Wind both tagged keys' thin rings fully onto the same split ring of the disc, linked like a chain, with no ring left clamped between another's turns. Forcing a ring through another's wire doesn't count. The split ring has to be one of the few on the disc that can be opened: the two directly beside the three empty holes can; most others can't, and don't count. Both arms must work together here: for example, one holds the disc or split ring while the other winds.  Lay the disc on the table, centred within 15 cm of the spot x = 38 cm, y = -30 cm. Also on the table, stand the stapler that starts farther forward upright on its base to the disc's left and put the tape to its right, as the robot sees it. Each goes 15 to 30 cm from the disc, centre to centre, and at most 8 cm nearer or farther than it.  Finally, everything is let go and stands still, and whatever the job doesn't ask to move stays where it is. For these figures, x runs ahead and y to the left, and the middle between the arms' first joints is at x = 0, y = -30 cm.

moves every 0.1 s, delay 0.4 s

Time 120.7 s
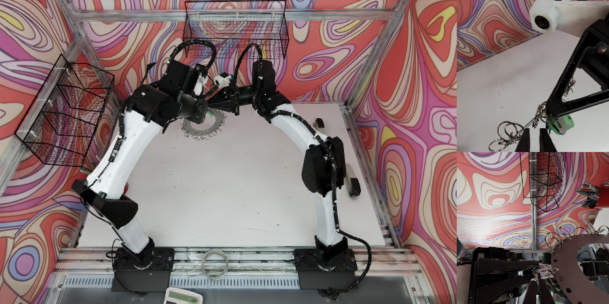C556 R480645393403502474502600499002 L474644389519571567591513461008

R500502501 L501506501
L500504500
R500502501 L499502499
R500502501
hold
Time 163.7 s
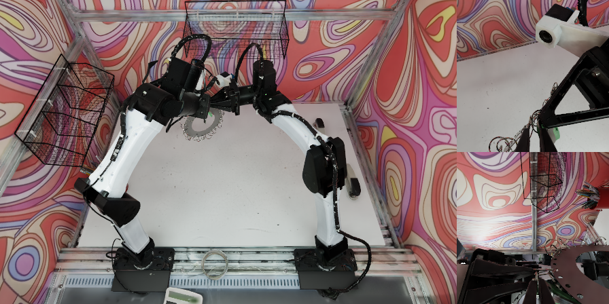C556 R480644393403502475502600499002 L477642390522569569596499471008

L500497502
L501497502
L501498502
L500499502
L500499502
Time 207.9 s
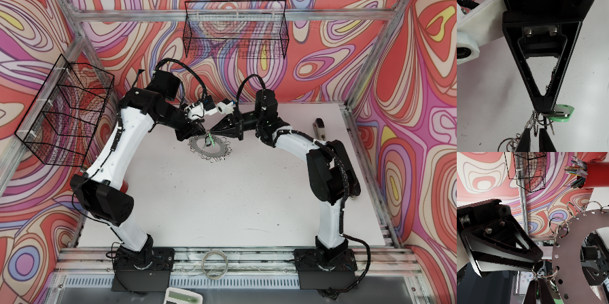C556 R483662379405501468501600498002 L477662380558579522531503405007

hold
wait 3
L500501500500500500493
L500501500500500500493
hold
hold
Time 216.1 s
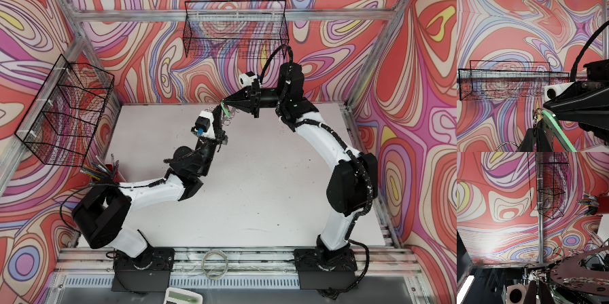C556 R495637387400501494502600495002 L490641385533459585594502465002

R494529495504491501499 L497531496490517505499
R494528494505491501499 L497531495491517504499
R497523495505492501499 L499526495492513503499
R497520494505492501499 L499523495493513502499
R498519493505492502499 L499521494494512502499
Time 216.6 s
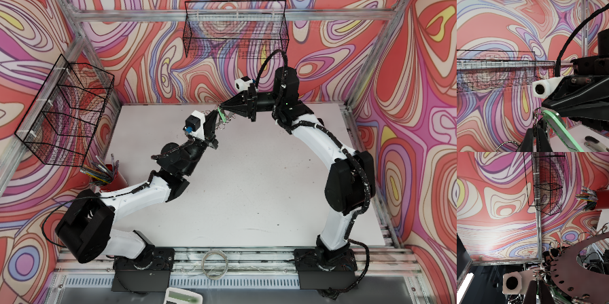C556 R492641386401502490502600494002 L487645384549467581586505449002

R498519493506492502499 L499521494494512502499
R498520492505491502499 L499522494494512502499
R498519492505491501499 L500521493494512501499
R498517492505492501499 L501519494494510501499
R499518493505492501499 L501519494494510501499
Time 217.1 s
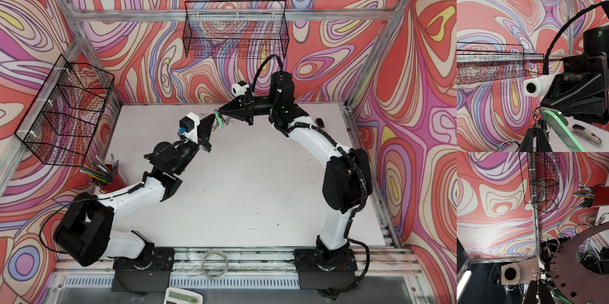C556 R490645386401502487503600493002 L485649384559470575579506439002

R499518493505492501499 L501520495494510501499
R499518494505493501499 L501520496494508501499
R500518495504494501499 L502519496494507501499
R501516495504494501499 L503518496494506501499
R501516495504494501499 L503517497494505502499
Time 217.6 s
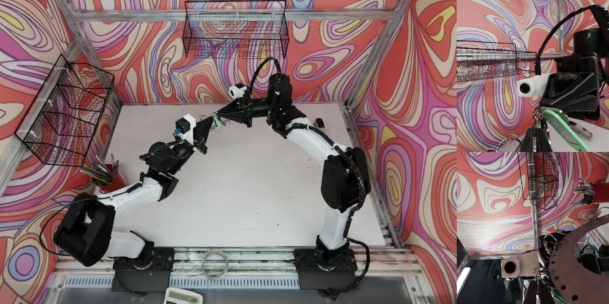C556 R489647385401501484502600494002 L484651383565470569574507433002

R501515496504494501499 L503517497494504502499
R501516496504495501499 L502517498493504502499
R501514497503495501499 L502516498494504502499
R501509497503496500499 L503511498495503501499
R501503497502497500499 L502505499497502501499
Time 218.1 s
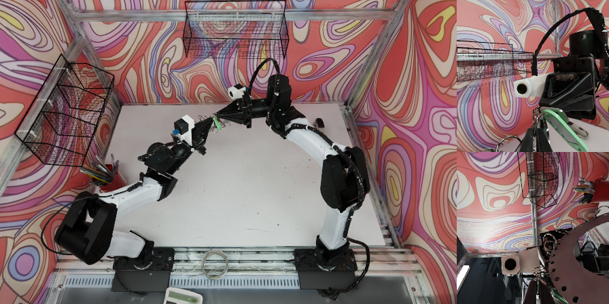C556 R489647384402501482502600495002 L484651383567469567572507431002

R501500498 L502502499
R500499498
hold
hold
hold
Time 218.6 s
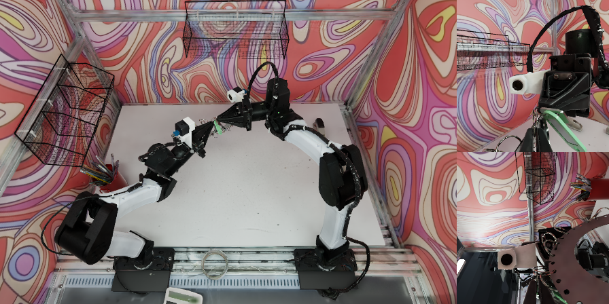C556 R489651384402501479501600498002 L484655382570474566570504428002

hold
R499498500
R500497500
R500497501
R500497501
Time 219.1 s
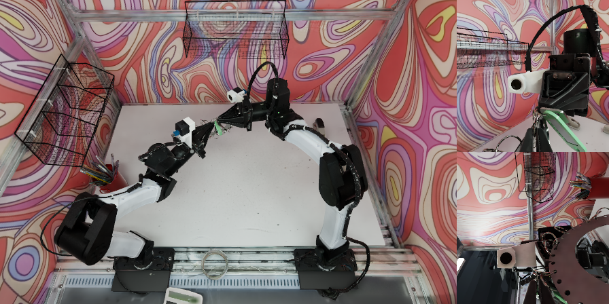C556 R490652383403501478502600498002 L484656382571475566569503428002

R500497500 L499498501
R500497500 L499498501
R500497501 L499499501
R500497501 L500500500
R500497500 L500499500501499499514
R500497500 L499500501501499500508
R500498501 L498499501
R500507501497501499499 L497483498507499497500
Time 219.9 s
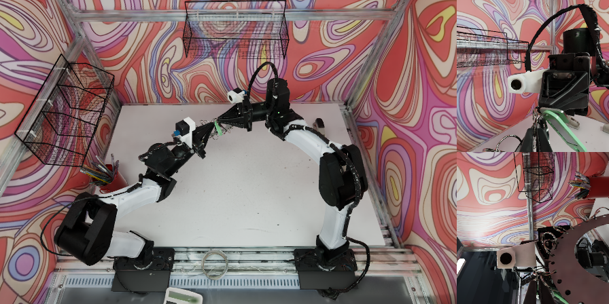C556 R490652383403501478502600497002 L485656382571475566569503428002

R499512501495501498499 L496471495511499494500
R499513502495502498499 L496470495512499494500
R500513502495502498499 L496470495512499494500
R500510502496501498499 L495473493511499495500
R500505502 L493478491509500496500
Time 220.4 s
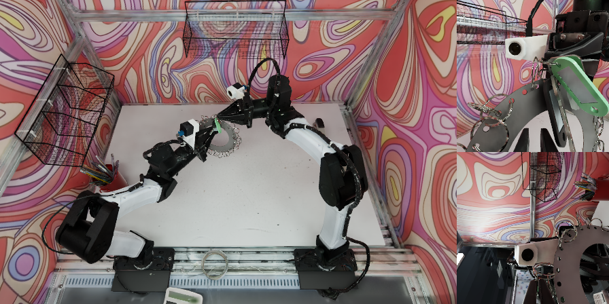C556 R490648383403500477499600503002 L485664384572485568569499427009

R499502501 L493481492502500502500
L494484492495500508500
L495487495489499513500
L498490498485499516500
L499500500481499519500
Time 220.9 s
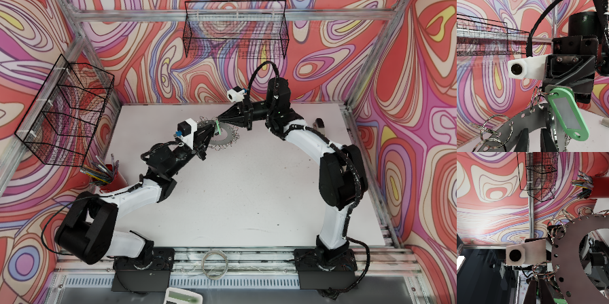C556 R490651383403501477501600499002 L484659383571480568569501428009

L499511501478499521500
L499515500477499521500
L499514498477499521500
L499512498478499521500
L499513498478500521500
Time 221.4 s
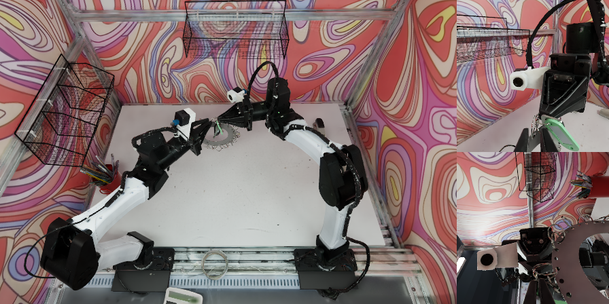C556 R490651383403501477502600498002 L483650381571496570570504429009

L500516497477500521500
L499516496477500521500
L499514495477499521500
L498512495478499521500
L498512494478499521500
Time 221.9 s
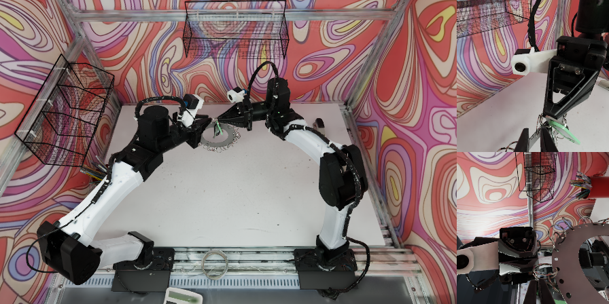C556 R490651383403501477502600498002 L482649382567528569571504429009

L497513493478499521500
L496513492478499521500
L495513491478499521500
L494514490483500516500
L493516488487500511500
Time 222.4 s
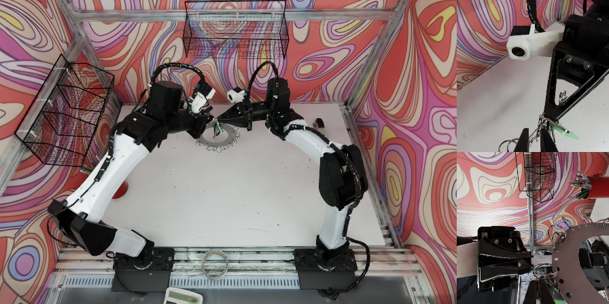C556 R490651383403501477502600498002 L484648383556558559571504429009

L492516487491500507500
L496509492495500504500
L500504497497501502500
L501502498
L502501499
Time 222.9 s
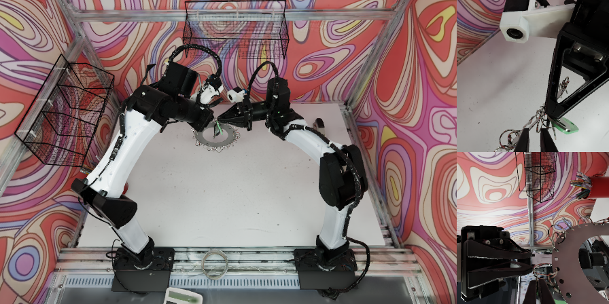C556 R490651383403501477502600498002 L483649382543576548571504430009

L502501500
L502501500
L502500501
hold
hold
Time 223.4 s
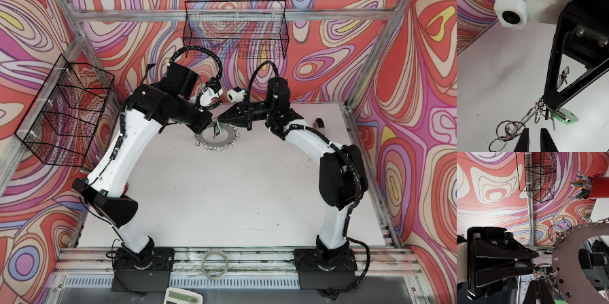C556 R490651383403501477501600498002 L482651381541579545571503429009

hold
hold
hold
L501499500500504500500
L502499501500507500500
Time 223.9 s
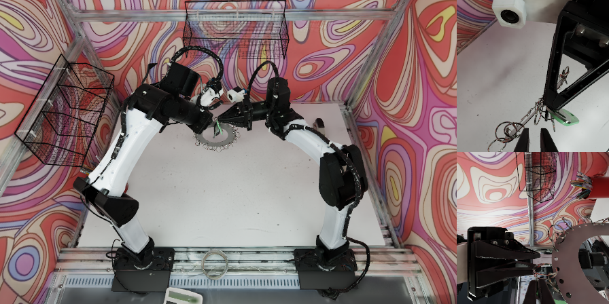C556 R490651383403501477501600498002 L482651381541580545570503429009

L501499501499510501500
L501500501498512502500
L498501501498512502500
L498502500497513503500
L497504497497510502500
L497503497498506501500
L496505495497503501500
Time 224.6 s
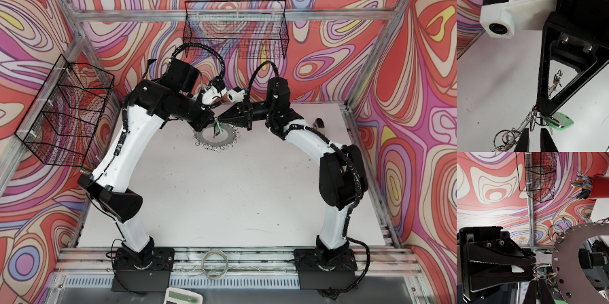C556 R490651383403501477501600498002 L484649382545579541563504422009

L496504496
L496503497
L496503499
L496502500
L498502500
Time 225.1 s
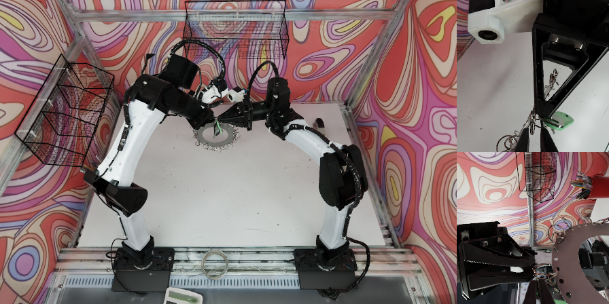C556 R490651383403501477501600498002 L485650382548580535555504416009

hold
hold
hold
L500502500
L500503501
